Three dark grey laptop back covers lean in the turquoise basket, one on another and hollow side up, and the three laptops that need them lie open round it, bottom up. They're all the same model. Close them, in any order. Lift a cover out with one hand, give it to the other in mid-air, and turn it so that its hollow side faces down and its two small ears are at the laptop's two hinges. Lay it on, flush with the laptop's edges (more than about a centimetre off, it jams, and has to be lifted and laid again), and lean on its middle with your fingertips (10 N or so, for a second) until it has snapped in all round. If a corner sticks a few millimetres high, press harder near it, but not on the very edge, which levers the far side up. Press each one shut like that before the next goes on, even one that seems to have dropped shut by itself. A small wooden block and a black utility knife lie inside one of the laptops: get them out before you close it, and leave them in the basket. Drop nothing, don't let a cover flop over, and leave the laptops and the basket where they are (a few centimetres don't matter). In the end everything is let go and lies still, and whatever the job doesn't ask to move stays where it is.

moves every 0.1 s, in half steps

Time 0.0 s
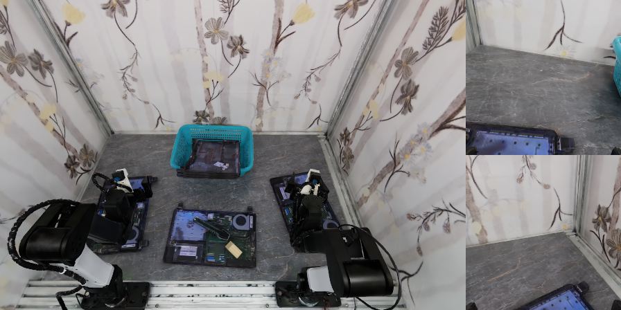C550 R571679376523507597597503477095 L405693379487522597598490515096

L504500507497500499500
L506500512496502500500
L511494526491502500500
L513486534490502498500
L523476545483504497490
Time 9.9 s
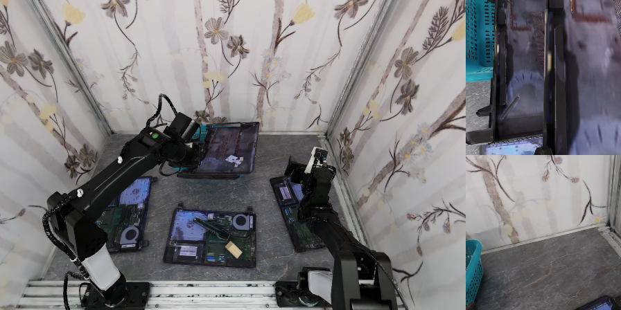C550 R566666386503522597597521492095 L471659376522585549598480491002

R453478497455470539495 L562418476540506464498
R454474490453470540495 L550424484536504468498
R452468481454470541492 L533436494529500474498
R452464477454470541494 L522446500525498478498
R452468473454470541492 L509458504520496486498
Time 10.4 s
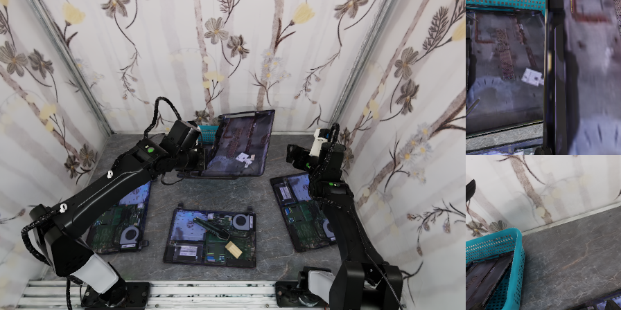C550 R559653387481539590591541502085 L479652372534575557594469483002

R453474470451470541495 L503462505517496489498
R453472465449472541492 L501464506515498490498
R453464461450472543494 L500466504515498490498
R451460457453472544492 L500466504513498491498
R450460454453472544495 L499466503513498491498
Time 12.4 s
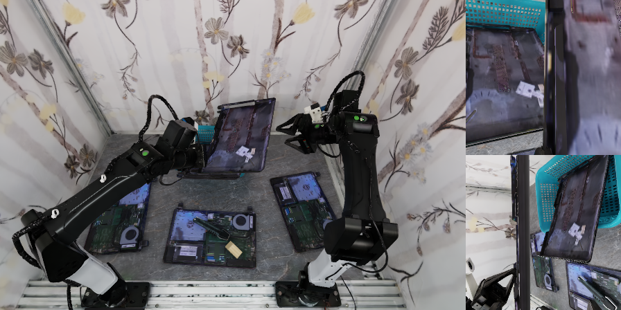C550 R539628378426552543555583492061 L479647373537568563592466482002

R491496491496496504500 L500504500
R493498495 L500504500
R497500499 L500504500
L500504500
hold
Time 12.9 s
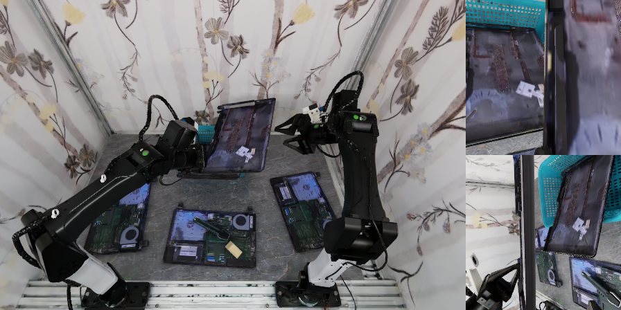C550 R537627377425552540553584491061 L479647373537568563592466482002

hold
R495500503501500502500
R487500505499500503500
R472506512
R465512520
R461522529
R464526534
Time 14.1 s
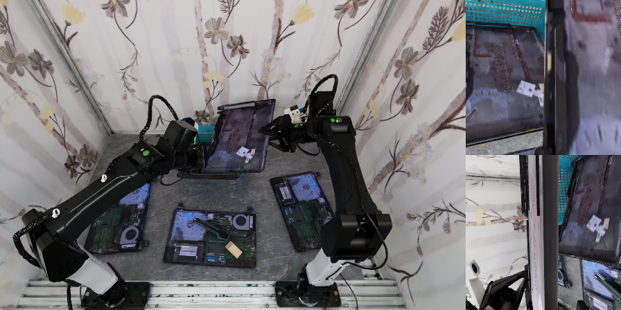C550 R524631381421550536550586490045 L479647373537568563593467482002

R497514524504508496500
R498518523504508494489
R498518523504508494489
R495520525504506494494
R498518523504506494500
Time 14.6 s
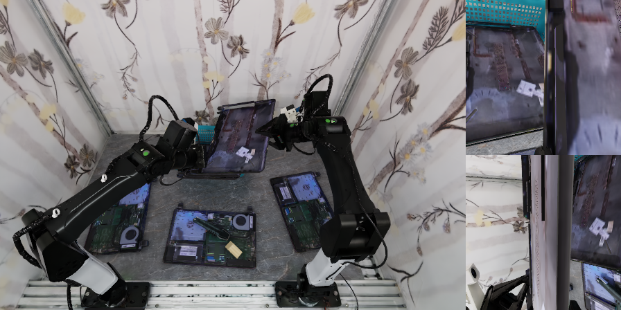C550 R522632382421550537550586490035 L479647373537568563593467482002

R502518521504508494482
R504516521504508496482
R505514518504506496474
R503506514505506497482
R501498511506504499494
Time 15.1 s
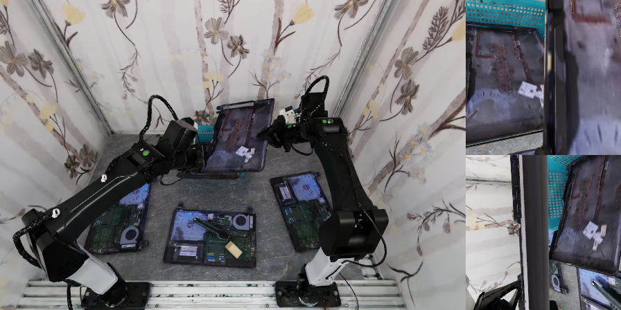C550 R522635384423552538552585489006 L479647373536568564593467483002

R501496511504504500494 L504500498
R501496511504504500494 L504500498
R501496511504504500494 L504500498
R503496510504504500494 L504500498
R503496510504504500494 L504500498
R502496508 L504500498
R504494507 L505500497
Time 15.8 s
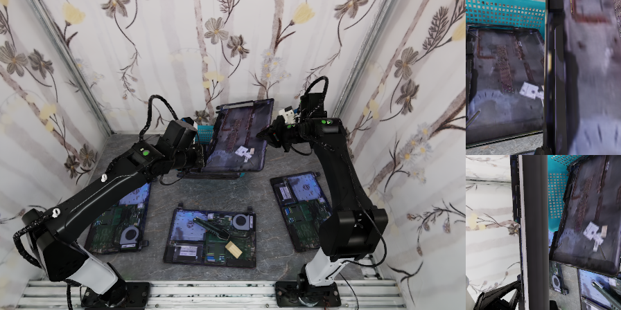C550 R521635384423552538552585490006 L478647373535568564593468483002

R504492507 L504500496
R505492506 L504498496
R504492504 L504498496
R504492504 L504500496
R504492504 L504498496
R504492504 L504498496
R504492504 L504498496
R503494505 L504498496
R503494505 L504500496
R503494505 L504500496
R502496504 L504500496
R502496504 L503502496
R500496504 L503502496
R500496504 L503502496
R500498504 L503502496
R500498504 L503502496
R500498504 L503502496
R500498504 L503502496
R500498504 L503502496
R500498504 L503502496
R500498504 L503502496
R500498504 L503502496497502499520
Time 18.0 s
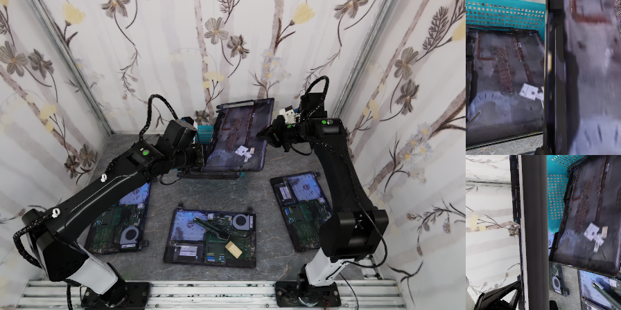C550 R522635384424552539552585489006 L478647373536568564593467483005

R500498504 L503502496497502499520
L498498496498502501515
R494502488499492503494 L485496501
R495502487499492503494 L480482497
R495500487500492500494 L475472490
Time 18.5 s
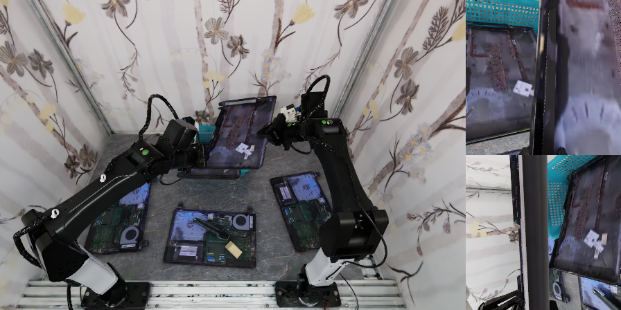C550 R522634386425551542552585490006 L480646372538568563592465482022

R504496478502496495494 L470462489
R513492469503500487494 L468456489
R527486457505504479494 L469456491
R535484449506506472494 L467462497506496504500
R551484427505510462494 L468474503507494505500
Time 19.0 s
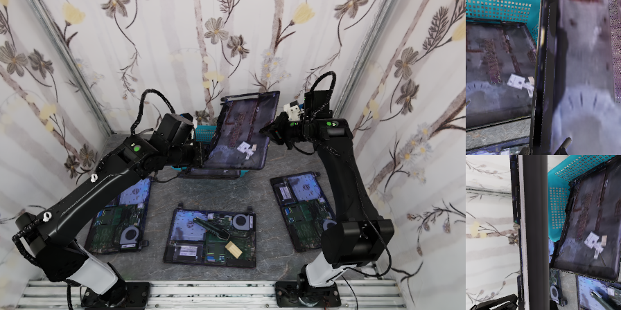C550 R524629383429552547556583494006 L480640368542569559590462480022

R559480405504510455494 L463484507506490508500
R565480380503510449494 L458496515505488511500
R567484367501508445494 L454502519505486513500
R567504367498506443494 L449512528500484518500
R565524375492504439494 L443522538497482521500
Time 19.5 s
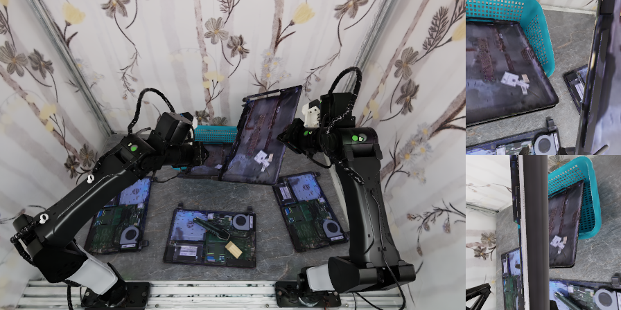C550 R536621367452563561576564495006 L481638367545568558589460478022

R561546391484502437494 L433542554489480530500
R556556402481500436494 L421572569480478539500
R554562417478498435494 L408600580471476548500
R557564426478498435494 L398614577465476554500
R554570439475498434494 L395608567465480554500
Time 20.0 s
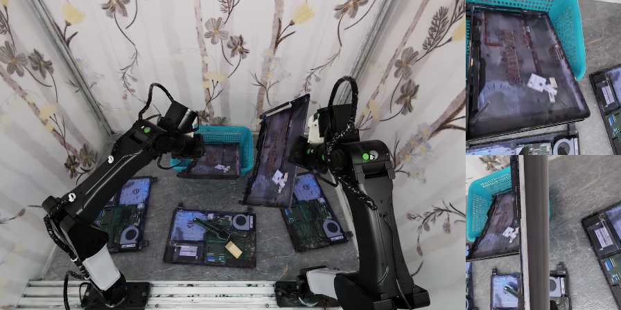C550 R544625355477575562593535491006 L475648379531581550595470491022

R553578451473498433494 L392600557465482551500
R550580461470498432494 L399582540472486546500
R550578466470498432494 L406568527478488540500
R550576470469500430494 L420550516484492535500
R550578475468500429494 L429536511489492532500
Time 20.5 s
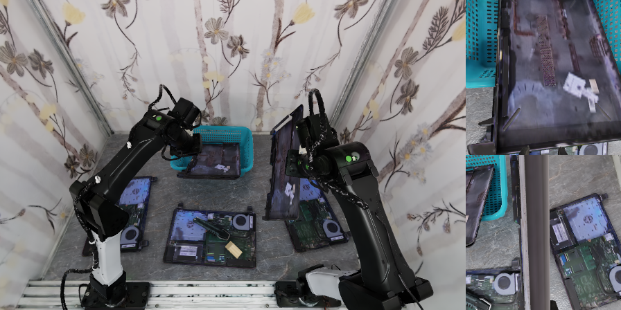C550 R549635353502582557599504490006 L468658385519590539598480498022

R553578476467500427494 L434528511494492528500
R556576474466500425494 L436526510496492527500
R559572470468500424494 L437526512496492527500
R560568467468500424494 L437526512496492527500
R561564465469500421494 L437526512497492526500
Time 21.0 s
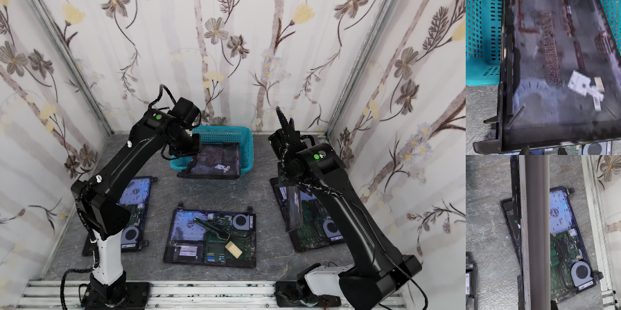C550 R552647353529582550595471492006 L466659385516591537599483499022

R563560466470500419494 L444524513498492523500
R563556466472500418494 L458518510498494519500
R566552467474500417494 L475516504498496514500
R566548471475500416494 L487512502498498510500
R564544476477498415494 L494504501
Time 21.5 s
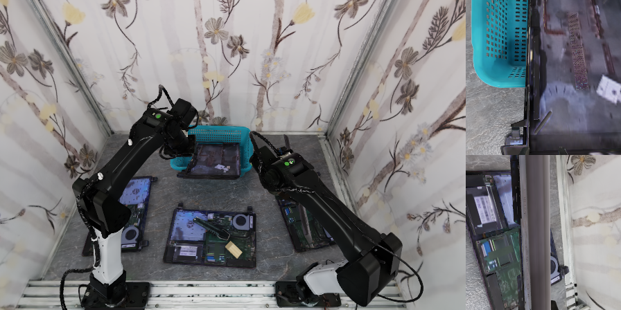C550 R556660351554572543581442496006 L460661386507593537600492501022

R561544483481496413494
R559542488483494412494
R555548497483492410494
R551550508485490409494
R546560519488490410494
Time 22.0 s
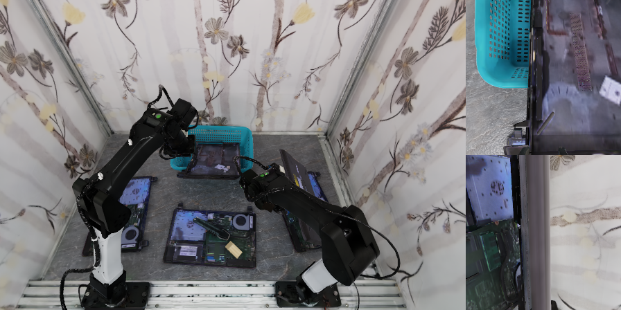C550 R561677354575551541557418498006 L460661386506593537600493501022

R540566527491488411494
R539556523492488421494
R536548518492490435494
R532530511495492451494
R530522510499494458494
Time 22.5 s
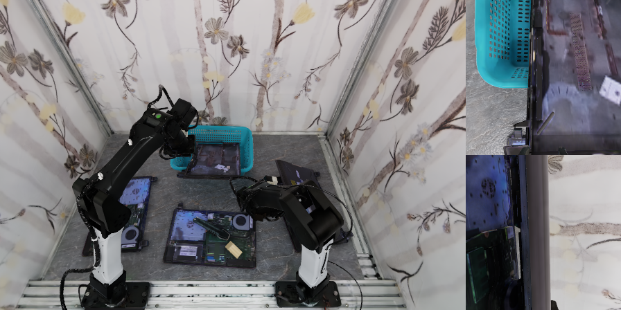C550 R564691359586528544529404503006 L460661386506593537600493501022

R524508503499494467494
R520496499500496473494
R519490497498496479494
R518490495497496477494
R518490495497496477494
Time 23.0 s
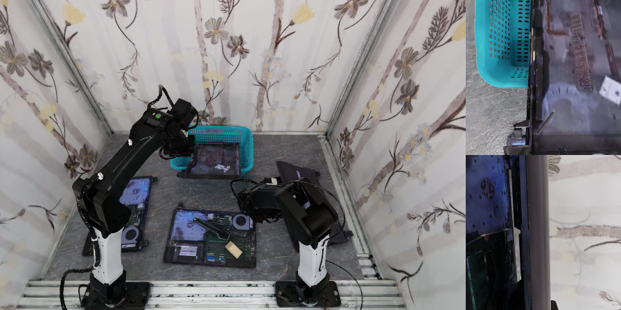C550 R565693359586524545525403503006 L460661386506593537600493501022

R518488495498496479494
R518488495498496479494
R516488496496496479494
R516488496496498479494
R516488496496498479494
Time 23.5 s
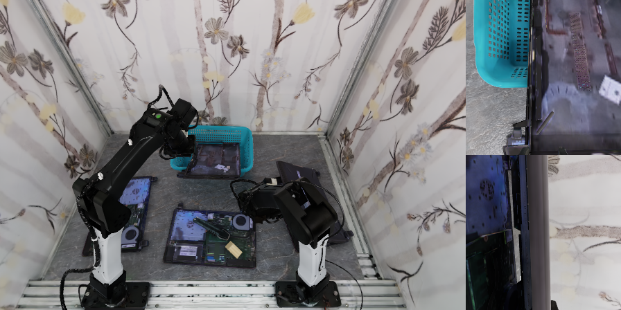C550 R565693359586523545524403502006 L460662386506593537600493501022

R515488495496498479494
R515486495495498482494
R515484495494498483494
R512484494492496484494
R508486494490496485494
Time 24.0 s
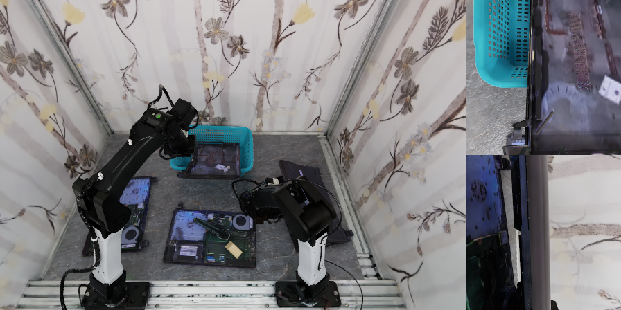C550 R566693360587519545522403498006 L460662386506593537600493501022

R504488494488496486494
R502488495488496486494
R500488496487496488494
R502488495487496488494
R502490495487498491494
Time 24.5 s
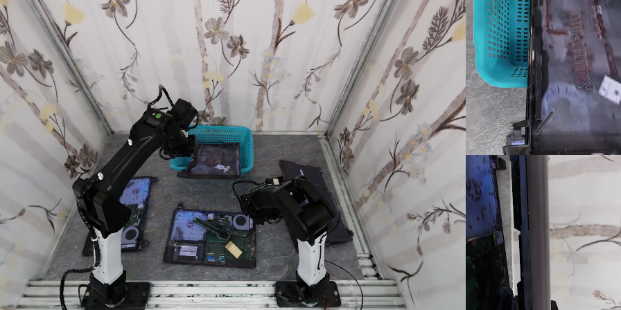C550 R567692359588516545519402499006 L460662386506593537600493501022

R503494496490498494494
R501496497492500497494
hold
hold
hold
